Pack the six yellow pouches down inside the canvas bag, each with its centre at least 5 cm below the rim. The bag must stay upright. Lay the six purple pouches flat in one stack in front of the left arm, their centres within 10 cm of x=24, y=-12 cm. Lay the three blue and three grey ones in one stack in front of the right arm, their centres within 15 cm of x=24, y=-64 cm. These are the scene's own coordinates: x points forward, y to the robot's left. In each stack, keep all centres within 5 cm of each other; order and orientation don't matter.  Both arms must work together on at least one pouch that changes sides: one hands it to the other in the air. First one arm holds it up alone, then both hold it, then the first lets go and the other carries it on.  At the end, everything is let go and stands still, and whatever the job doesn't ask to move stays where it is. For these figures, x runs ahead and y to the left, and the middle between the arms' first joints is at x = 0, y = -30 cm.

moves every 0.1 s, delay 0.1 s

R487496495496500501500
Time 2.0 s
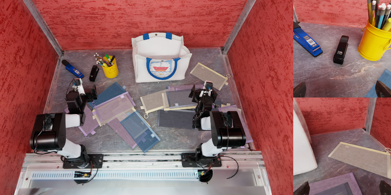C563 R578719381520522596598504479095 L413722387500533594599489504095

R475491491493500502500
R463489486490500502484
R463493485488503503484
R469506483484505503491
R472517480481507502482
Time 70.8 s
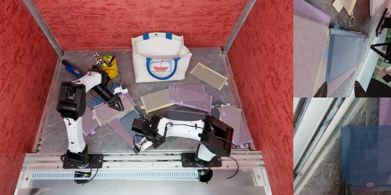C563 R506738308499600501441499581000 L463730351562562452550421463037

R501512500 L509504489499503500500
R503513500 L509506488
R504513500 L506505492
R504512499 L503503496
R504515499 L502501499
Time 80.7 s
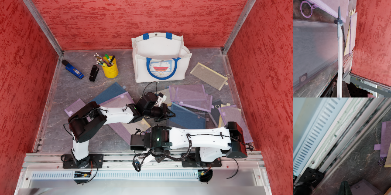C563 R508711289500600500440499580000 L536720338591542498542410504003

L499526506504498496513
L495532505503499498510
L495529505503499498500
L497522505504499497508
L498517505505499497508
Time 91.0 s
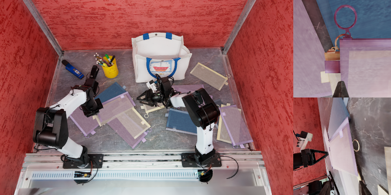C563 R486731367409540506540591498038 L428739351501600500589499546000

R491506493500497500500 L501505501
R490504495 L500505498
R488502496 L500504497
R489501497 L500504496
R492500498 L499504495
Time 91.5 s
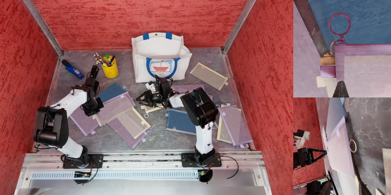C563 R484734366409541505541591498038 L428739352501600502588498547000

R494499499 L499504495
R495498499 L499507494
R495499498 L499509493
R496499498 L499510494
R496499498 L499510496
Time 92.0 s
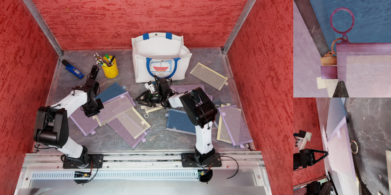C563 R483734366409541505541591498038 L428741351501600500589499546000

R498500499 L499507498
L499505498
L499504498
L499504498
L499504498
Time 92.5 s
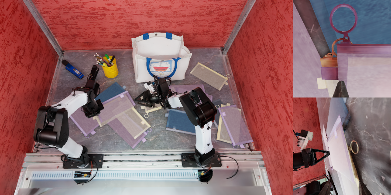C563 R483734366409540504540591499038 L428742351501600501589499546000

L499503498
L499503498
L499503498
L499503498
L500503498
L499503498
L499503498
L499503498
R499503501 L499503498
R497506502499498500500 L500503498
R496505502 L499503498
R495502501 L499503498
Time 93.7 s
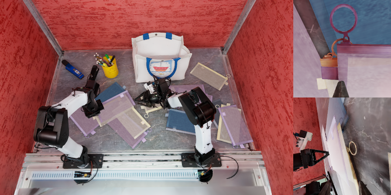C563 R482735367409541504541591498038 L428742351501600501589499546000

R486498499 L499503498
R477497498 L499503498
R471498499 L499503498
R472499500 L500503498
R483500503 L499503498
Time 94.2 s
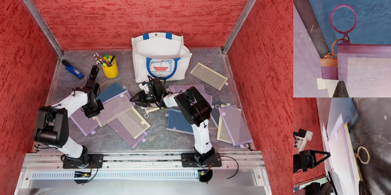C563 R474735366409540501540591500038 L428742351501600501589499546000

R492499504 L499503498
R500501506500503500478 L499503498
R503504507501503500478 L499503498
R504506507501502500471 L499503498
R505506505501502501482 L500503498
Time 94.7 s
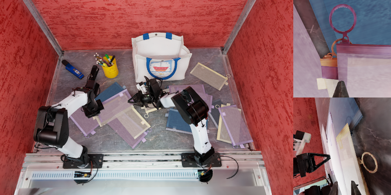C563 R471735367408539501539592500010 L428742351501600501589499546000

R506507502499502499490 L500498497
R511521500494504493495 L500493497
R509513497493504491500 L498479496
R507503495493504489500 L496465496
R502484495493504486496 L494453496
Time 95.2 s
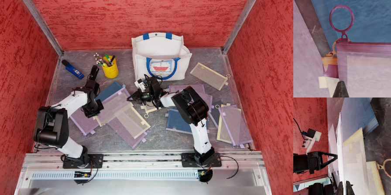C563 R470730368406535501535594505004 L428740350500600499589500546000

R498466496494504483496 L493446497
R492459497496504483496 L493459495
R491460496497503485497 L495476492
R494469494497502486497 L497488491497500500500
R500481494496502489497 L498490494
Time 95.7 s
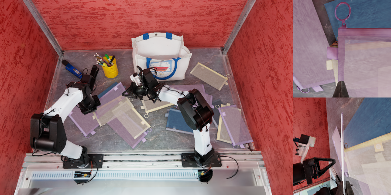C563 R463715369412547503547588501003 L426729350500600501588499547000

R504482494497501490497 L498490497
R505480495499501492497 L498490499
R504474496500500494497 L499490500
R502473495502500496497 L499492502
R503475495502500496497 L500495501
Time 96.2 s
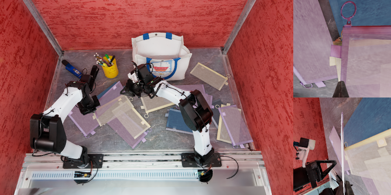C563 R462711369417555502555583496003 L426727349501600500588500547000

R503477495502500497497 L500498501
R503476495502499497497
R503475496503499498497
R503475496503499498497
R503479496
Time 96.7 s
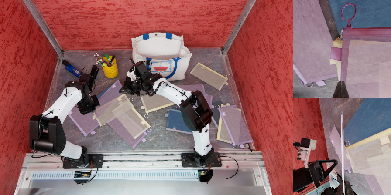C563 R462708369419558502558581496003 L426727349501600500588499547000

R504482496
R504484496
R504486496
R503485496
R503484497503499501497
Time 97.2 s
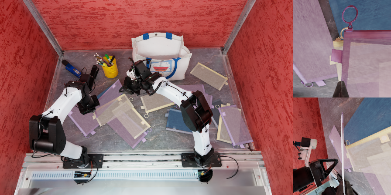C563 R462707368420560501560580495003 L426727349501600500588499547000

R502484497503499501497
R501485498503500501497
R500490499
R500498500
R500504500
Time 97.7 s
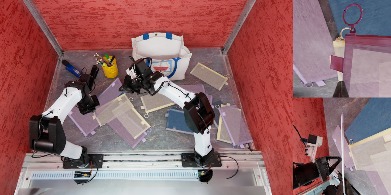C563 R463702367419559503559581499003 L426727349501600500588499547000

R500504501
R500504501
R500504501
R500504501
R500504501
R500504501
R500504501
R500504501
R490506492499502501497 L494488499
R479508483500505503497 L489477499
R469513475500507504497 L481467499
R465511472500509505497 L476464495
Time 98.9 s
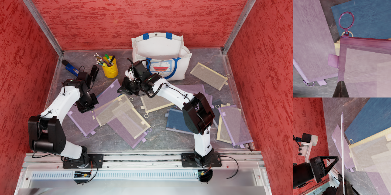C563 R458707362420560503560580497003 L423721352501600503588498548000

R466500479502511508497 L475466490497502501500
R466494486503514510497 L472474487496503501500
R466494487503515510497 L470480486496504501500
R466494487503514510497 L468484487496503501500
R465497486503514509497 L479489489497504500500
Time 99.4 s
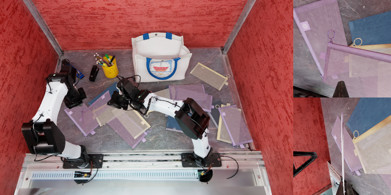C563 R444711350418556512555583493003 L411711352501600503587498550000

R465503486502514508497 L492493492497504500500
R466510488500514507497 L500498493497504500500
R466516487499515506497 L501499494497503500500
R466515488499515506497 L501499495
R465508488501515507497 L501500496
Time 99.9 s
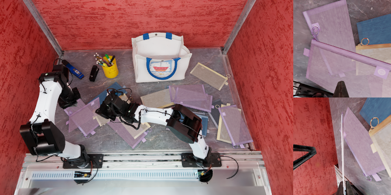C563 R430715340417551521550586488003 L408709350501600501588499548000

R462500489501514509497 L501500497
R461497489502515509497
R462498489501515509497
R464502488501515508497
R465506487500515507497
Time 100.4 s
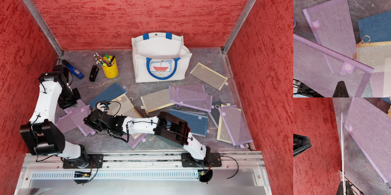C563 R414716331417545532542589485003 L408709349501600500588499547000

R477505495500512506497
R484504499500510505497
R489503502500509504497
R490507505500508504497
R494515507500506503497
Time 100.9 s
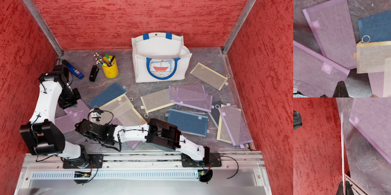C563 R406717327418541540537591483003 L408709349501600500588499547000

R498520503500504501497
R499520502500503501497
R503528499499503501514
R506534498499503501512
R509541496499502499509
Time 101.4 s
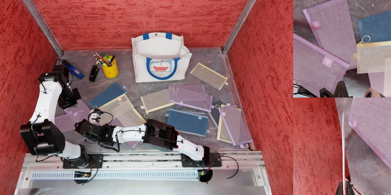C563 R406722328418539541535592482014 L408709349500600500588500547000

R508539497
R506533498499502499508
R504526499499502500508
R504523499499502500505
R505524499
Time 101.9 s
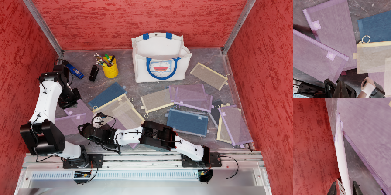C563 R408730327419541541537591482022 L408709349500600500588500547000

R505525499498502498500
R505524499498502498500
R505524499498502498500
R504524499
R504524500
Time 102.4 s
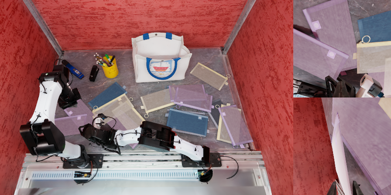C563 R408733327419542541537591481022 L408709349500600500588500547000

R504522500
R504519500
R504515499
R504514500
R504515500
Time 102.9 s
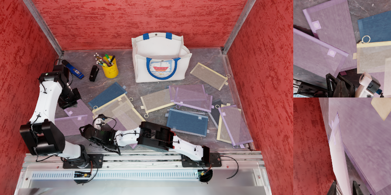C563 R408735327419542541537591480022 L408709349500600500588500547000

R504515500
R504514500
R504511500
R502505500
hold
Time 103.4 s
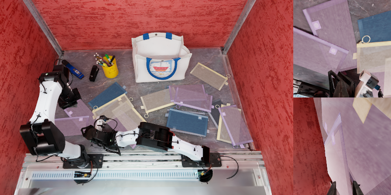C563 R409740326420544541539590479022 L408709349500600500588500547000

R499497500
R500498500
hold
R501498501497500493509 L503496499504497497500
R502497503493501486509 L505492497507494494500
R508496497490500481507 L510496493511491489514
